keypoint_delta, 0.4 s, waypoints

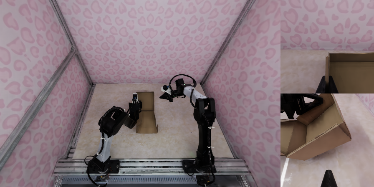R 178 778 596, -86 50 6, 8 2 100, 0. L -35 768 586, -1 8 100, 100 -2 1, 5. Camera 892, 0 77 63, 100 0 0

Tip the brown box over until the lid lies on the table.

R500500500 L498517512498500500507499501
